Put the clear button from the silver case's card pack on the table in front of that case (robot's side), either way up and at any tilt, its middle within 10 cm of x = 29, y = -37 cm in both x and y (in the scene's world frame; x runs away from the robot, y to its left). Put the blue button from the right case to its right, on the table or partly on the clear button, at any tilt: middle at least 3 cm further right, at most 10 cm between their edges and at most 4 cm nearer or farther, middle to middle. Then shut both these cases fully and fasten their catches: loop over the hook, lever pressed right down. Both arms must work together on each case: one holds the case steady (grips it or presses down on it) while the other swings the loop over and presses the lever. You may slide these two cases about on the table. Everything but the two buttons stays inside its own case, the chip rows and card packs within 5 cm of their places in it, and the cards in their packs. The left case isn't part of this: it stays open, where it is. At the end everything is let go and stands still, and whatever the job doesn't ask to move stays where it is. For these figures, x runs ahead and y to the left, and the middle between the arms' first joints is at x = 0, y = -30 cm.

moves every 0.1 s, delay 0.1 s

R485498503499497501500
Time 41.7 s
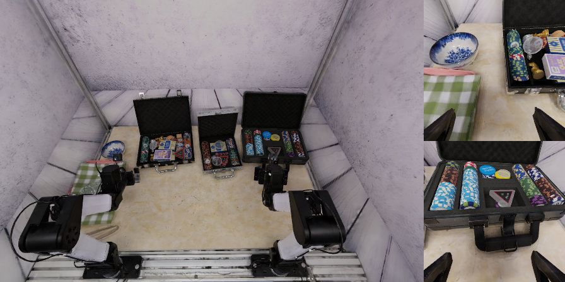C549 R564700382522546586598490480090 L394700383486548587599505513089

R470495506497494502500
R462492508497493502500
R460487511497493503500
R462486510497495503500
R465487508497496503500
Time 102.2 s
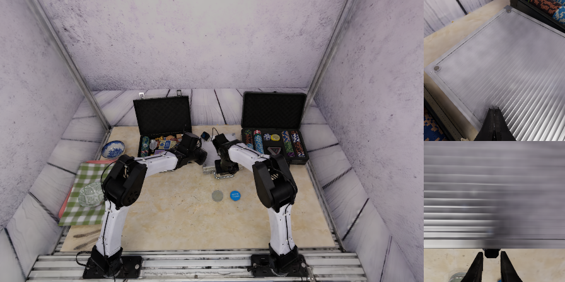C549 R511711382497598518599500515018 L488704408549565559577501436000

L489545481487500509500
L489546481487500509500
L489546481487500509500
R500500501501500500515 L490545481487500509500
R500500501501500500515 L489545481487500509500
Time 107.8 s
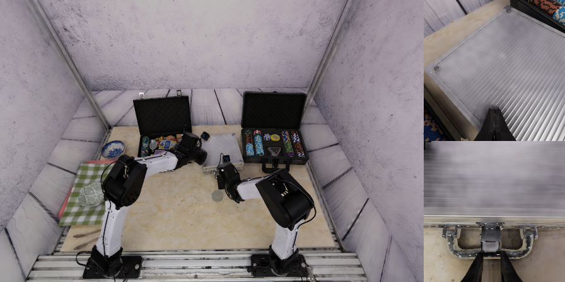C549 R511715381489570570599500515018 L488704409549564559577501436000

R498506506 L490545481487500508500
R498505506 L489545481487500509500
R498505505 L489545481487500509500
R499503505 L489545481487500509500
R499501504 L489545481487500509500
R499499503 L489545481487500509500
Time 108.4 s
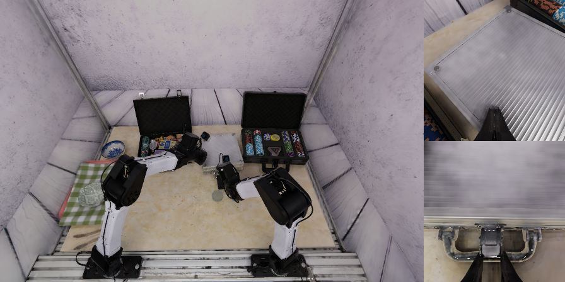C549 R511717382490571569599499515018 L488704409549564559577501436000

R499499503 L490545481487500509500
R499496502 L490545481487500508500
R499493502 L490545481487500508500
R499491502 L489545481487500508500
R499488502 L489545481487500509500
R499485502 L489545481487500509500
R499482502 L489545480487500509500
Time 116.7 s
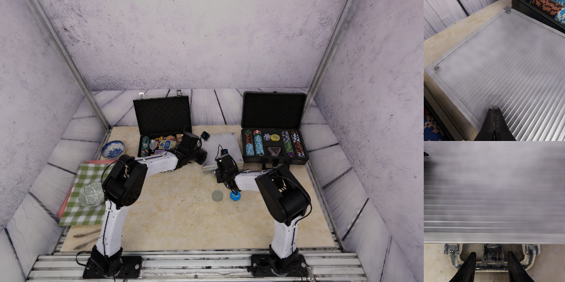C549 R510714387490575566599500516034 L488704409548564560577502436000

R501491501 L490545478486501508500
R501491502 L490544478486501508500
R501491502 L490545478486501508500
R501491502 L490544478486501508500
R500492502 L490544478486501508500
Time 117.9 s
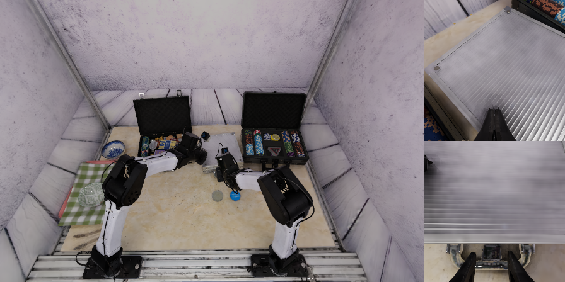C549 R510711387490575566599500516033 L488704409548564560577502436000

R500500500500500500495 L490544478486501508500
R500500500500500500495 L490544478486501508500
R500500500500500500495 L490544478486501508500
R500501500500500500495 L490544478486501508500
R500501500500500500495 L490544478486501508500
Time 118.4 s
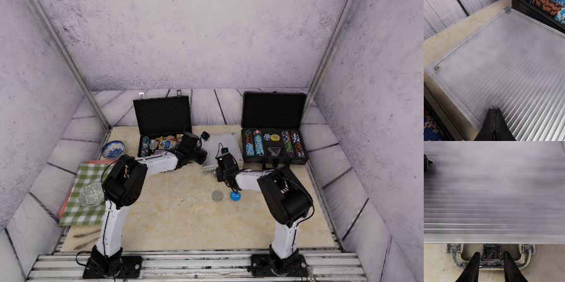C549 R510711387489575566599500516024 L488704409548564560577502436000

R500500500500500500495 L490544478486501508500
R500500500500500499495 L490544478486501508500
R500500500500500499495 L490544478486501508500
R500500500500500500509 L490545478486501508500
R500499500 L490545478486501508500
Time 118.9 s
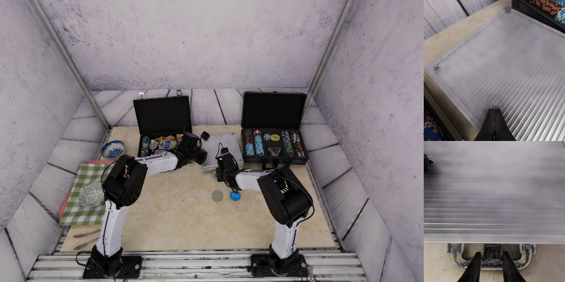C549 R510711387489575566599500516022 L488704409548564560577502436000

R500497500 L490544478486501508500
R500495501 L490545478486501508500
R500493501 L490544478486501508500
R500492502 L490545478486501508500
R500490503 L490544478486501508500
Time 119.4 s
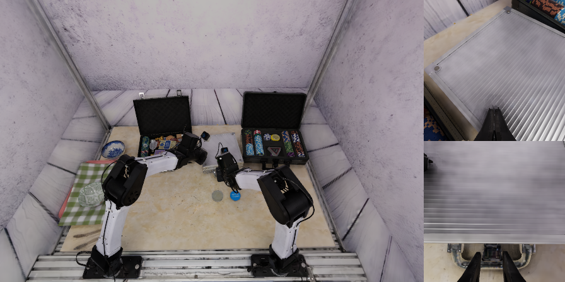C549 R510711387490576565599500516023 L488704409548564560577502436000

R500489504 L490545478486501508500
R500489505 L490545478486501508500
R500489505 L490545478486501508500
R500490505 L490545478486501508500
R500490505 L490544478486501508500
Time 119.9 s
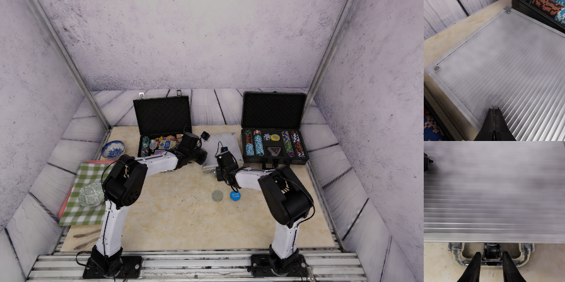C549 R510711387490577563599500516023 L488704409548564560577502436000

R499490505503500501500 L490545478486501508500
R500491505503500501500 L490545478486501508500
R499491505503500501500 L490544478486501508500
R499493505 L490544478486501508500
R499494505 L490544478486501508500
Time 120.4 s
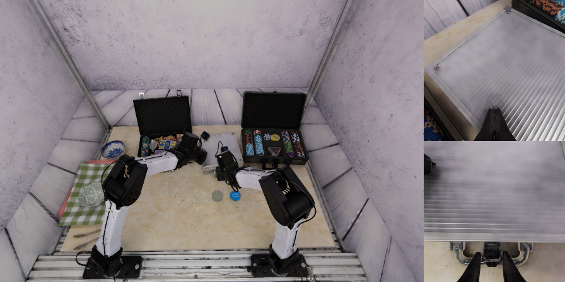C549 R510710387490576564599500516023 L488704409548564560577502436000

R499495505 L490545478486501508500
R500495505 L490545478486501508500
R499495505 L490544478486501508500
R499495505 L490545478486501508500
R499495504 L490544478486501508500
R499496504 L490544478486501508500
R499496504 L490544478486501508500
R499496504 L490544478486501508500
R500498502502501501514 L490545478486501508500
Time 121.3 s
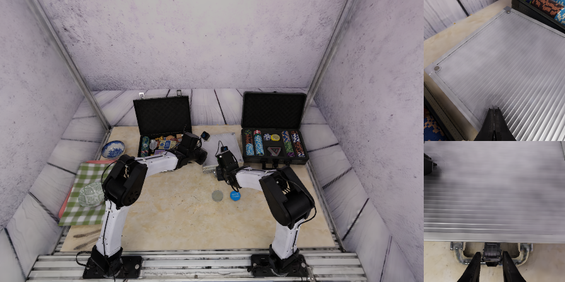C549 R510710387489576564599500517023 L488704409548564560577502436000

R500500500502501501510 L490545478486501508500
R501504496500501500505 L490545478486501508500
R502513489496500498500 L490544478486501508500
R502515485497500498500 L490544478486501508500
R503517481498500498500 L490545478486501508500
R503519478499500498500 L490544478486501508500
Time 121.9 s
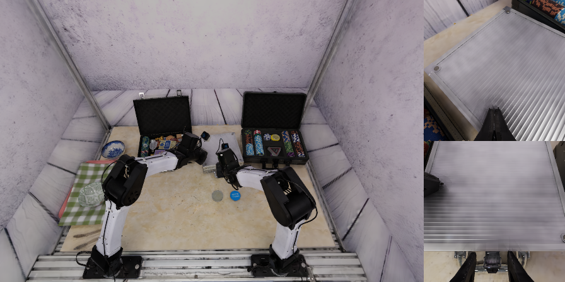C549 R510705390489571569599501515033 L488704409548564560577502436000

R504524473498499498500 L490544478486501508500
R505531470494499497500 L490544478486501508500
R504533470491498496500 L490545478486501508500
R502531473490498496484 L490544478486501508500
R502529475490498496484 L490545478486501508500
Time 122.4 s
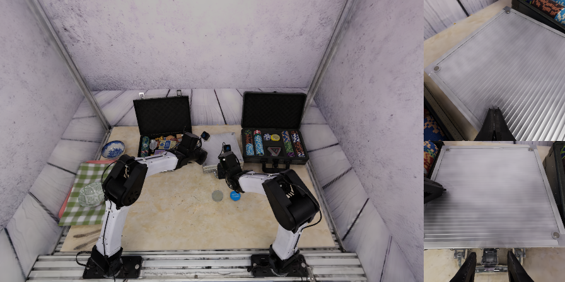C549 R511704389488566575599502514027 L488704409548564560577502436000

R503530474489498496491 L490544478486501508500
R503532473489499495500 L490544478486501508500
R504533473488498495500 L490545478486501508500
R504530477489499495500 L490544478486501508500
R504521485492500497500 L490545478486501508500
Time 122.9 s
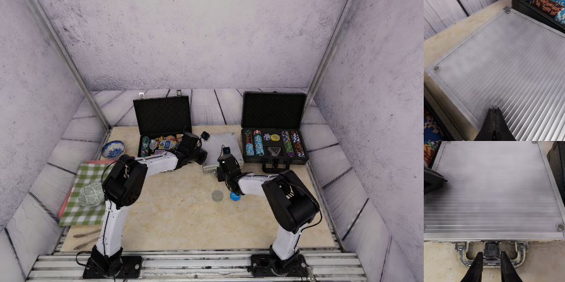C549 R511707385488569572599501515018 L488704409548564560577502436000

R503515491494500498500 L490544478486501508500
R501511495496500498500 L490545478486501508500
R500508499497499499500 L490545478486501508500
R499506502 L490545478486501508500
R499503505 L490544478486501508500
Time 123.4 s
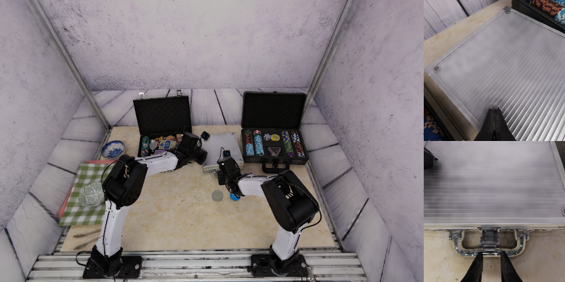C549 R512711383490572568599499515018 L488704409548564560577502436000

R498499508498499500500 L490544478486501508500
R496496511497499500500 L490544478486501508500
R495493513 L490545478486501508500
R495493513 L490545478486501508500
R498496511 L490544478486501508500
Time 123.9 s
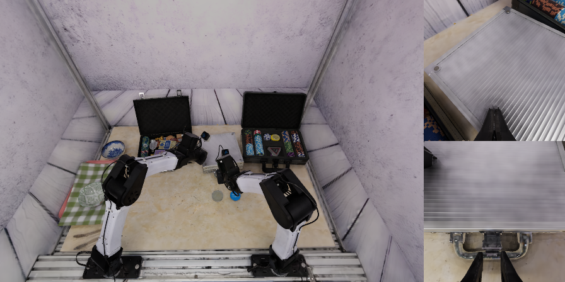C549 R511710385490574567599499515018 L488704409548564560577502436000

R499498512 L490544478486501508500
R499499512 L490545478486501508500
R498498512 L490545478486501508500
R498497510 L490544478486501508500
R498497509 L490545478486501508500
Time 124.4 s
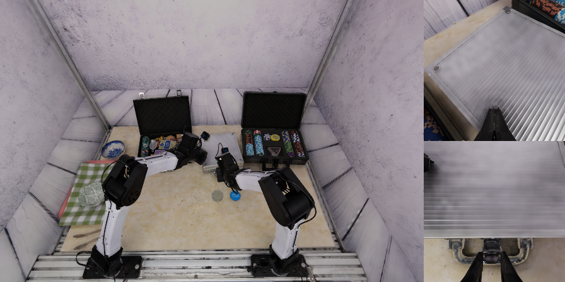C549 R511710386491575565599499515018 L488704409548564560577502436000

R498497508 L490545478486501508500
R498497508 L490545478486501508500
R498496508 L490544478486501508500
R499496507 L490545478486501508500
R499497506 L490545478486501508500
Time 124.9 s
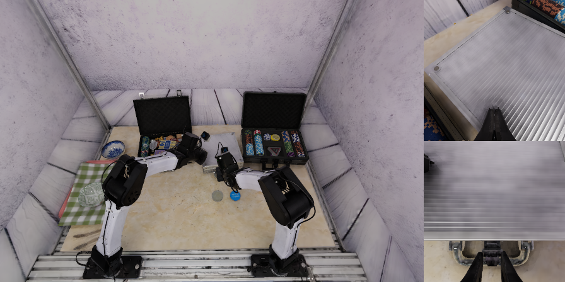C549 R510710387490576565599499516018 L488704409548564560577502436000

R499498505 L490545478486501508500
R499498505 L490545478486501508500
R499498505 L490544478486501508500
R499498505 L490544478486501508500
R500499502 L490545478486501508500
R501500498 L490544478486501508500
R501499498 L490544478486501508500
R501497498 L490545478486501508500
R501496498 L490545478486501508500
R501494498 L490545478486501508500
R500494500 L490544478486501508500
R500494502 L490544478486501508500
R500494503 L490544478486501508500
R500494505 L490545478486501508500
R499495506 L490545478486501508500
R499496506 L490545478486501508500
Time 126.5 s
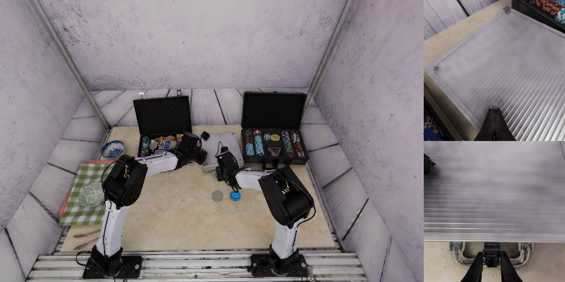C549 R511709388490575565599500516018 L488704409548564560577502436000

R499499503 L490544478486501508500
R499501501 L490544478486501508500
R499501500 L490545478486501508500
R499501500 L490545478486501508500
R499502500 L490545478486501508500
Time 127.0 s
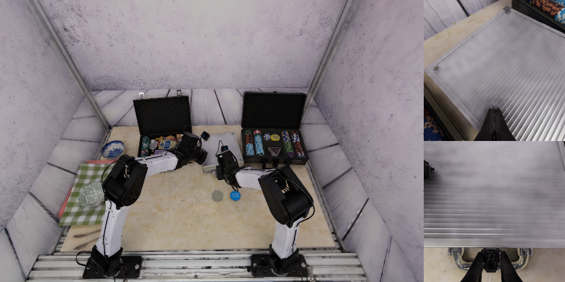C549 R510710388490575565599500516018 L488704409548564560577502436000

R500504499 L490544478486501508500
R500505498 L490545478486501508500
R500507497 L490544478486501508500
R501506496 L490545478486501508500
R501506496 L490544478486501508500
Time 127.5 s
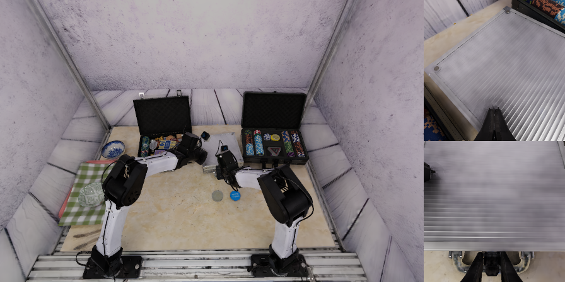C549 R510710389489574566599500516018 L488704409548564560577502436000

R501506496 L490545478486501508500
R501506496 L490544478486501508500
R501505496 L490544478486501508500
R501505496 L490545478486501508500
R501504496 L490544478486501508500
R501503497 L490545478486501508500
